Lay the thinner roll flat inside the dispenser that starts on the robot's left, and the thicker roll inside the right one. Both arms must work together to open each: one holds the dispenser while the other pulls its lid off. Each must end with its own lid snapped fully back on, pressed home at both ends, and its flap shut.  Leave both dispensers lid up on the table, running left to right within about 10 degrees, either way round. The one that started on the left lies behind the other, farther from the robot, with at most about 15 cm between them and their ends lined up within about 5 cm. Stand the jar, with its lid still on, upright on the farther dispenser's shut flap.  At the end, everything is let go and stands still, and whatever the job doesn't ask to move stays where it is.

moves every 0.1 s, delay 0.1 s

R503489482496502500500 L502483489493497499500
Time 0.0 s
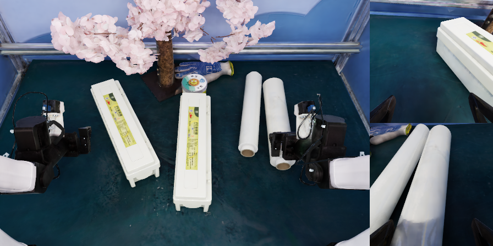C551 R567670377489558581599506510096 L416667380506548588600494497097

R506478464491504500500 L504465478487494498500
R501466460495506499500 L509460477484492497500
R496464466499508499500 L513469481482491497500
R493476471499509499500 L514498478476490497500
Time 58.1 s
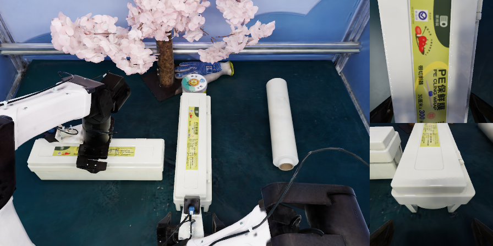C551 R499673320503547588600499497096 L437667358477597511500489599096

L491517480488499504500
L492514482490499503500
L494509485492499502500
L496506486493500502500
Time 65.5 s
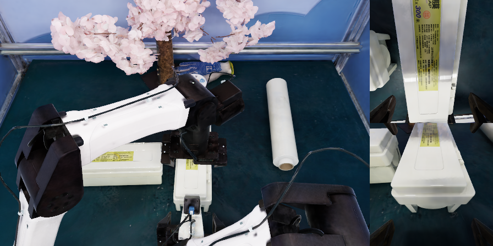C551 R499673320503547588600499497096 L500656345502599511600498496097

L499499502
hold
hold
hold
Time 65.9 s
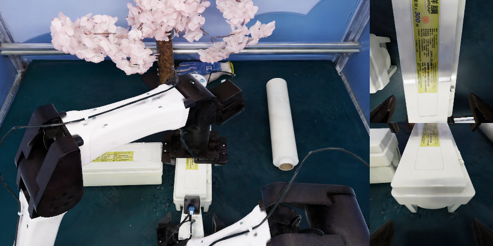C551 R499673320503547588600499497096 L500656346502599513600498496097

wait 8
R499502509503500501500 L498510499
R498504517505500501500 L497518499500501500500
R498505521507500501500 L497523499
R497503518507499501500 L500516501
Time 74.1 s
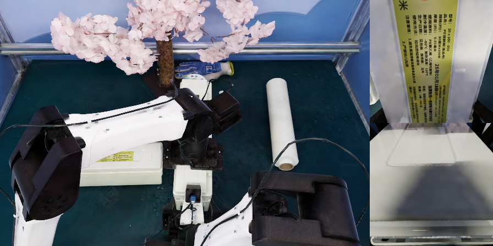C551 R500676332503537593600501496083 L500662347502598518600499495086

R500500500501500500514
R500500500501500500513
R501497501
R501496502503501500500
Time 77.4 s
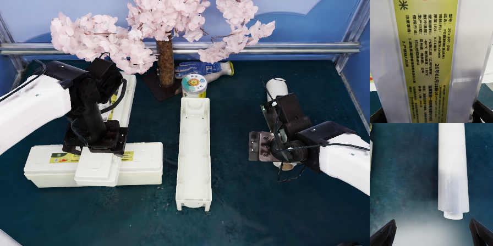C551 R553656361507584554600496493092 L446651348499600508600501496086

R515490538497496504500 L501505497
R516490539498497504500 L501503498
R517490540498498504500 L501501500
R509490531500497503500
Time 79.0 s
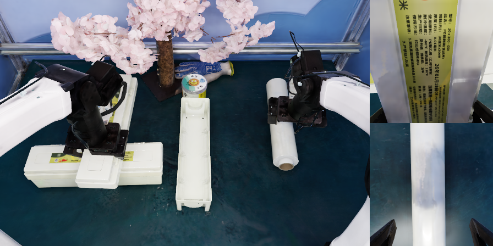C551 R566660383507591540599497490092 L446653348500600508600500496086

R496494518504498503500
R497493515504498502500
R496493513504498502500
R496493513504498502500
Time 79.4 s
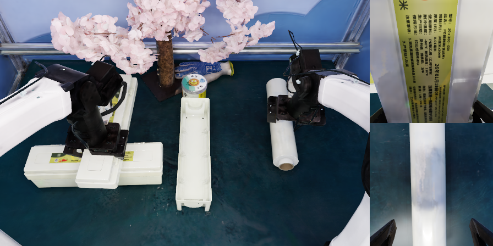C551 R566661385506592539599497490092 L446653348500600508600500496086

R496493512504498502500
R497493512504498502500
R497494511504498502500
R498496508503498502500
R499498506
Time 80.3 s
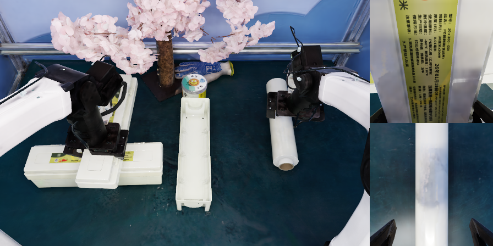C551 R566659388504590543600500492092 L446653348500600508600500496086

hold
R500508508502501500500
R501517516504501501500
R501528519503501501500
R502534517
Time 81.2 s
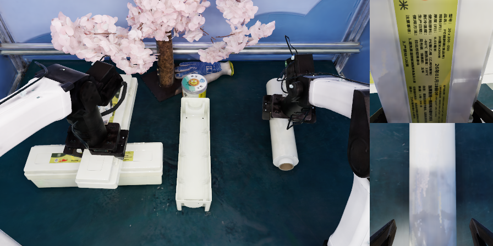C551 R566672397503589545600501491092 L446653348500600508600500496086

R500513496
R500508495
R500507495498500500460
R500507494498500500460
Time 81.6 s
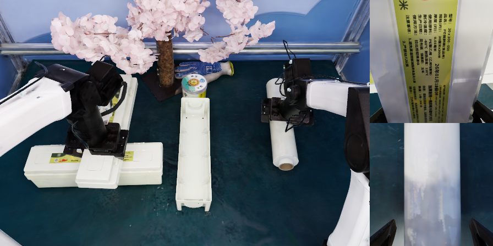C551 R566674397503590544600501491073 L446653348500600508600500496086

R500507494498500500460
R500507494498501500460
R500507494498501500460
R500507494498500500460
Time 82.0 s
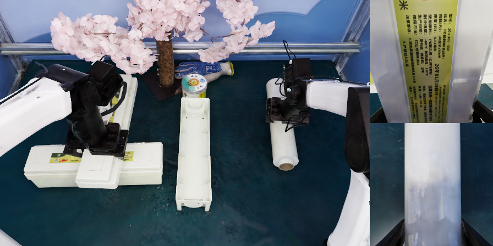C551 R566674397503590544600501491066 L446653348500600508600500496086

R501487483496501500490
R501467471493502500490
R495446469496503500490
R489425471501505500490
R490430486506504500490
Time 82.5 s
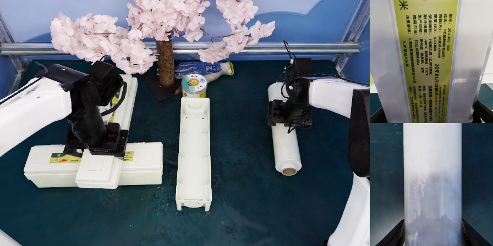C551 R567671388504594533599500489066 L446653348500600508600500496086

R479431499512503499490
R471435507516502499490
R465437505517503499490
R460437503517502500490
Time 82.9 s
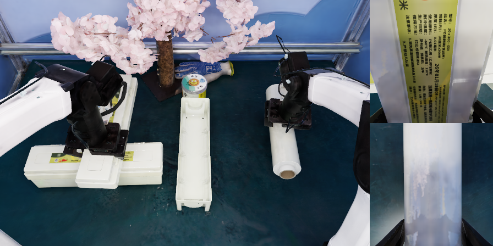C551 R558664382504595532600499490066 L446653348500600508600500496086

R461437503518503500490
R462438504518504500490
R476443508518505501490
R475445508518505501490
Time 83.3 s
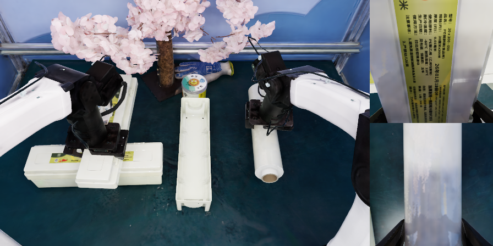C551 R545659378504594534600498493066 L446653348500600508600500496086

R472446506519505501490
R465444505519505501490
R470445507519504502490
R468445508519504504490
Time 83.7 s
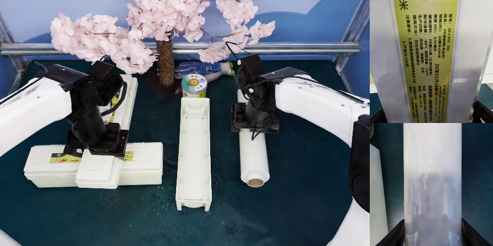C551 R537658375505593535600497494066 L446653348500600508600500496086

R469448507519505503490
R465450504519504503490
R471452506518504503490
R467455506517502504490
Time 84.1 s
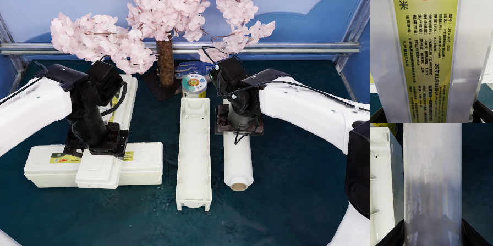C551 R524655371504592539600498496066 L446653348500600508600500496086

R467457507516503504490
R463459507516502503490
R465462508516502503490
R468469508514502504490
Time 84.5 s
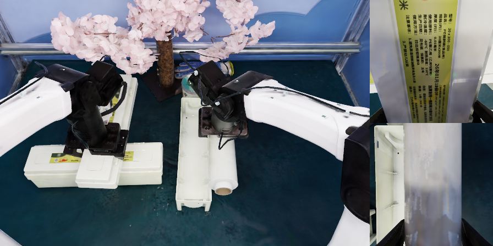C551 R514653368502591542600499499066 L446653348500600508600500496086

R475473509513504503490
R479473513514505503490
R480471514514504503490
R482469514514504504490
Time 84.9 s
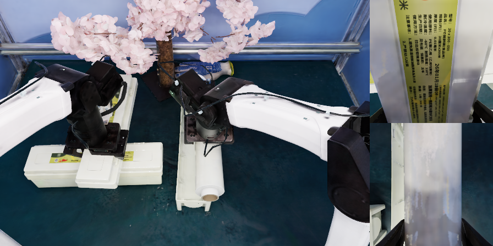C551 R508656365502591541600497500066 L446653348500600508600500496086

R486465516515504505490
R488466517515504505490
R489468518515504504490
R488470518514504504490
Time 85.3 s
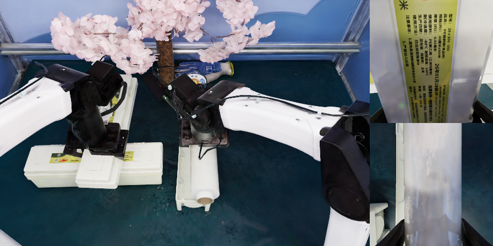C551 R506657365502591541600498500066 L446653348500600508600500496086

R486472518514504504490
R486473518514503504490
R487471518514503505490
R488471518514504505490
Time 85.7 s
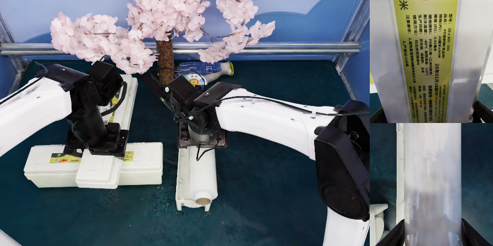C551 R505658365503591541600497500066 L446653348500600508600500496086

R488470518514504505490
R488470518514504505490
R489470518514504505490
R489470518514504505490
R490471517513503504490
R495475514511502503490
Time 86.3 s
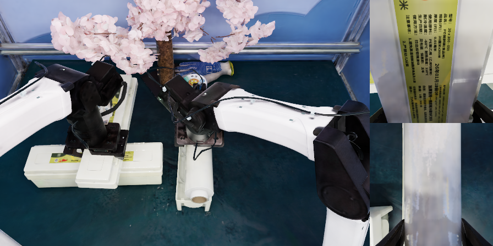C551 R502655367501589546600500499066 L446653348500600508600500496086

R500483509507502501490
R504491503504501500490
R504494499
R503494499
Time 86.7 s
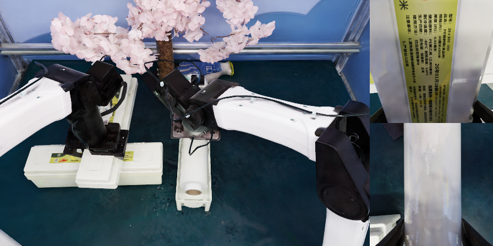C551 R501652369501586552600501497066 L446653348500600508600500496086

R502495498
R502495498
R502496498
R502498498
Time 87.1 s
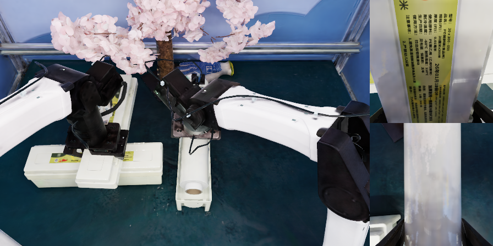C551 R501651369500585552600502497066 L446653348500600508600500496086

R502501498
R502504498
R502505498
R502505498
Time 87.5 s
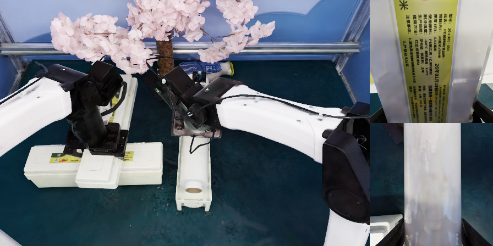C551 R502650369500585553600503497066 L446653348500600508600500496086

R502505498
R501503499
R500502499
R500502500
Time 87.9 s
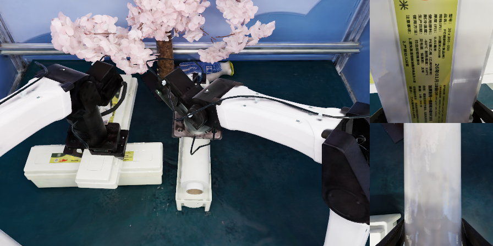C551 R502651369500585553600501497066 L446653348500600508600500496086

hold
R499508502
R497515503501500500490
R497522504
R496526505502499500490
R496519506
R495518507
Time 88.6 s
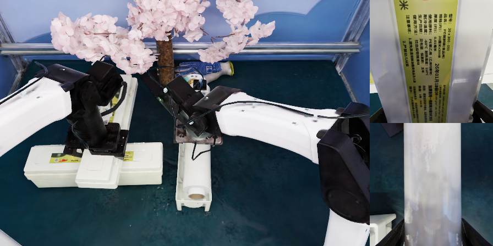C551 R503656368501585552600501498066 L446653348500600508600500496086

R494517508
R495518507502500500490
R496520506
R496520505
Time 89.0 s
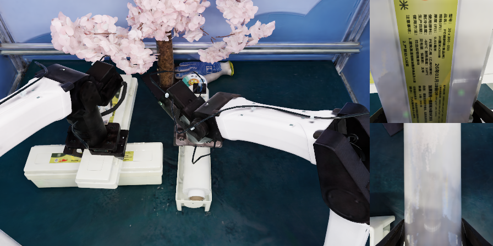C551 R502658369499584554600502499066 L446653348500600508600500496086

R497520505
R497520504
R498521504
R498520503
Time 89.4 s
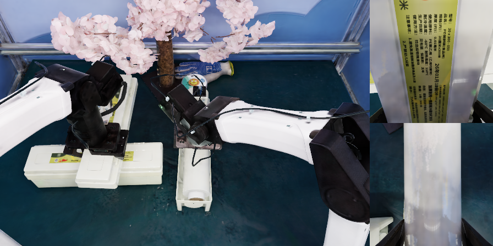C551 R502661369499584554600502499066 L446653348500600508600500496086

R498518503
R498516503
R497514504
R497513504
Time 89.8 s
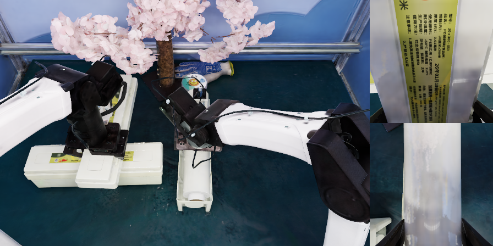C551 R503662368499584554600502499066 L446653348500600508600500496086

R497513504
R497513504
R498511503
R498505502
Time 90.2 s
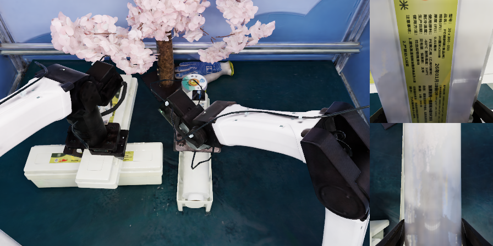C551 R502664369500584554600501498066 L446653348500600508600500496086

R499503500
R499503499
R499503499
R500503498
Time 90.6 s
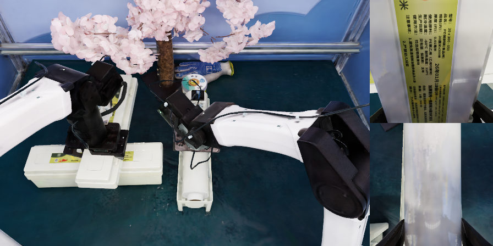C551 R502664370500583555600501498066 L446653348500600508600500496086

R499506496497500499490
R498509493495500500490
R498512493493500500490
R498516494491500500490
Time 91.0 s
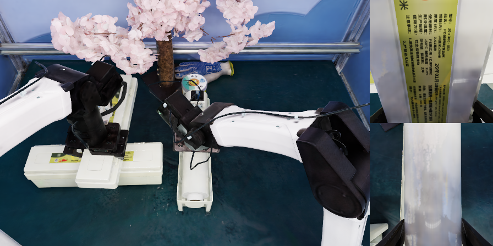C551 R502665370501583555600500498066 L446653348500600508600500496086

R499520493490500500490
R500523492489499500490
R501518493490499500490
R502513494491499500490
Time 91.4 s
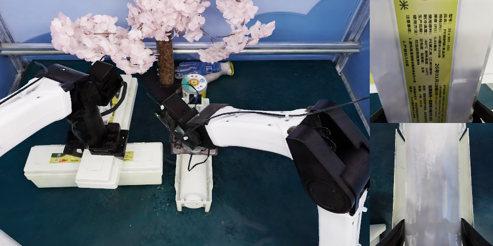C551 R501669369501586551600500498066 L446653348500600508600500496086

R503514494491499499490
R504516494491499499490
R504516493491499499490
R504515493492499498490
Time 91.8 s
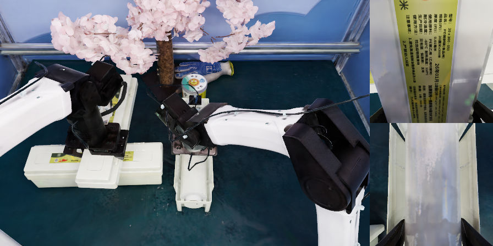C551 R501670369501587549600500498066 L446653348500600508600500496086

R504513493492499498490
R504511493493499498490
R504511493493499499490
R504511493493499499490
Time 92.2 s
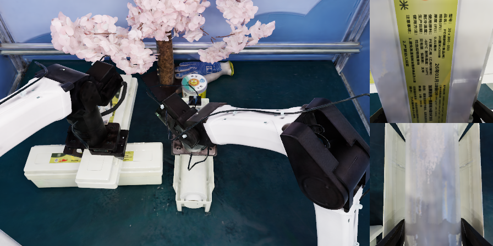C551 R501671370501588548600500498066 L446653348500600508600500496086

R504510493493499499490
R504509493494499498490
R504509493494499498490
R504509493494499499490
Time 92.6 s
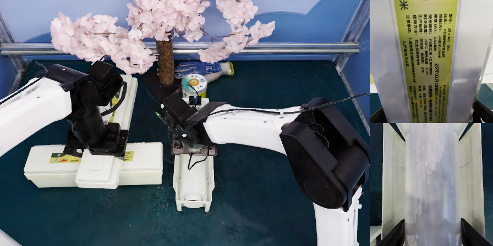C551 R501671370501588547600500498066 L446653348500600508600500496086

R504509493495499499490
R504509493495499499490
R504508493496499498490
R505505494497500498514
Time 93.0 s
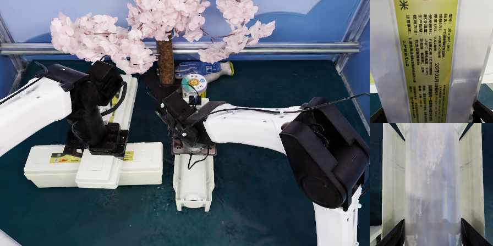C551 R501671370501588547600500498066 L446653348500600508600500496086

R505502495497500498500
R504493496498500498500
R502484496500499497492
R502476497501500496492
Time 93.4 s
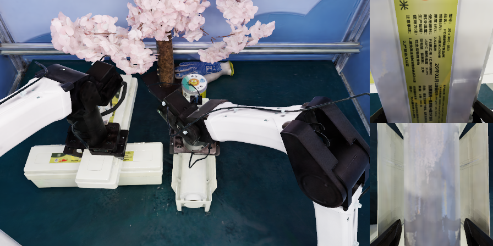C551 R501671369500590544600501498073 L446653348500600508600500496086

R502470497503500496495
R501461497505499497500
R500454498507499498500
R495444503511496502500
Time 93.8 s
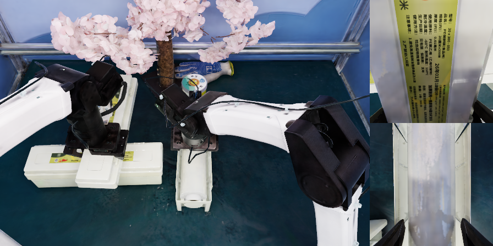C551 R501666369502591542600498498069 L446653348500600508600500496086

R490435507516493505500
R489438509517492506500
R502448508518491505500 L515500499500497500490
R515458507518490504500 L530501497500495500490
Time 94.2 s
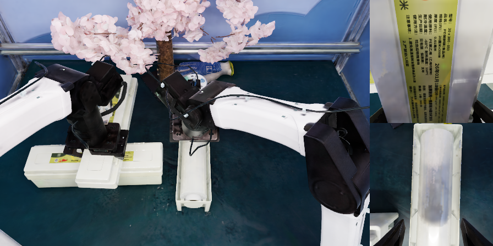C551 R499655370496587548600502505069 L447653347500600508600500496086

R528466505518490503500 L543501497500493500490
R522472506515493502500 L530503499499492500490
R520472509515492504500 L527505500499492501490
R519474508516490504500 L529505499499494501490
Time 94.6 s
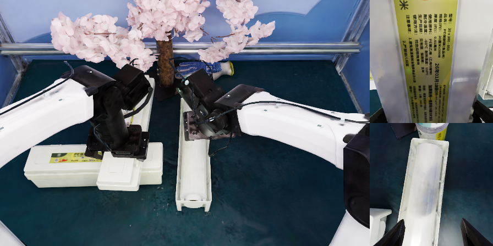C551 R508651371491583555599502513069 L459652346501600509600499497086

R527476504516488504500 L538504499499495501490
R519474505515492504500 L530505498499497501490
R516470507516491505500 L529505498498496502490
R517472507517489505500 L530505498498496502490
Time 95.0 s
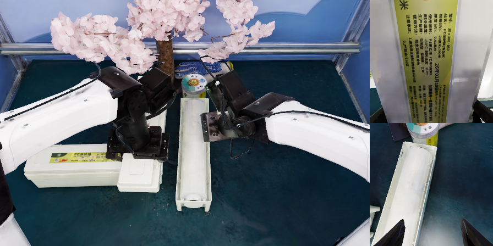C551 R517649371485579559598503521069 L471653345502600509600499497086

R525476504517487505500 L538505499499497502490
R519476505515491504500 L528506497499498502490
R516475506516491504500 L527506497499499502490
R517477506516491504500 L528506499
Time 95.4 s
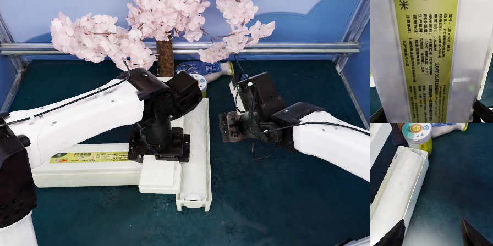C551 R527648371478574563596503529069 L483653344502600509600498496086

R526480503516491504500 L537505502500499502490
R524479504515494503500 L531507500
R523477505516492503528 L524513498500499502490
R525478505517491503528 L517518500500498503490
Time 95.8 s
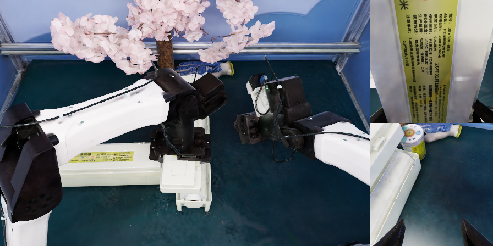C551 R537648372473570566594504534081 L495654344504599510600496494086

R529481504517492503515 L517520502501497503490
R520481503515493502500 L514517505502497502490
R511479504515492501500 L510515503502498502490
R509479504514493501500 L505512504
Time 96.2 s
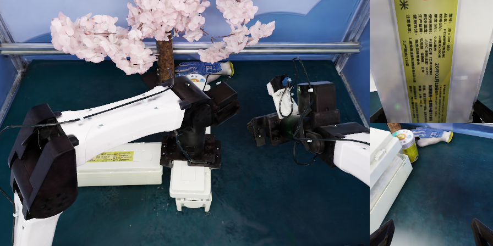C551 R547648373469565570593504537096 L499658344503599510600498495086

R511481503514494501500 L502512504501498502490
R512482503513496501500 L500514504501498502490
R508482503512495500500 L499515503500498503490
R505482502511495500500 L499516502500498503490
